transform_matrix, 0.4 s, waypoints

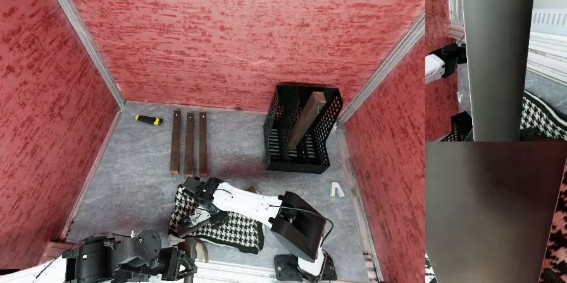R 182 4 39, -1 -2 -100, 89 46 -2, 71. L 1 71 214, -16 -76 -63, -1 63 -77, 28. Camera 6 5 853, 52 0 -85, -1 -100 -1
right matrix: -0.458 0.889 -0.012 0.182 0.889 0.458 -0.024 0.004 -0.015 -0.022 -1.000 0.039; gripper: 0.071
left matrix: -0.988 -0.007 -0.156 0.001 0.116 0.634 -0.765 0.071 0.104 -0.773 -0.625 0.214; gripper: 0.028

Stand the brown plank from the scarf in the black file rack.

right matrix: -0.458 0.889 -0.007 0.183 0.889 0.458 -0.007 0.006 -0.003 -0.010 -1.000 0.044; gripper: 0.072
left matrix: -0.988 -0.007 -0.154 0.002 0.115 0.634 -0.765 0.071 0.103 -0.773 -0.625 0.214; gripper: 0.000
